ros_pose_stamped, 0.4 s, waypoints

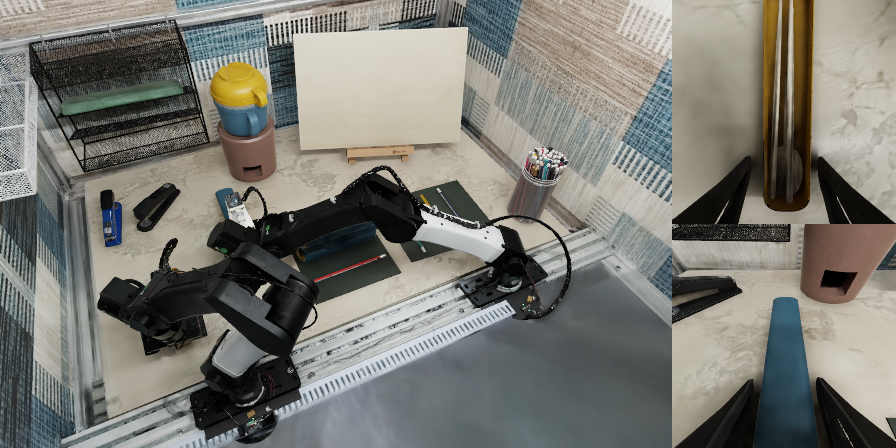R 384 199 19, 90 0 -44, 0 -100 1, 66. L 168 393 15, 39 -4 -92, -7 -100 1, 68. Camera -382 294 851, 61 -28 -74, -42 -91 0
right_pose: {position: {x: 0.3841, y: 0.1990, z: 0.0189}, orientation: {x: 0.849, y: 0.005, z: 0.528, w: 0.004}}
right_gripper: {position: 0.0661}
left_pose: {position: {x: 0.1677, y: 0.3933, z: 0.0148}, orientation: {x: 0.979, y: -0.033, z: 0.199, w: 0.014}}
left_gripper: {position: 0.0676}

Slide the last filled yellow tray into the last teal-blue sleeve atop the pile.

right_pose: {position: {x: 0.3839, y: 0.1985, z: 0.0184}, orientation: {x: 0.850, y: 0.006, z: 0.527, w: 0.005}}
right_gripper: {position: 0.0257}
left_pose: {position: {x: 0.1680, y: 0.3936, z: 0.0147}, orientation: {x: 0.979, y: -0.033, z: 0.200, w: 0.013}}
left_gripper: {position: 0.0278}
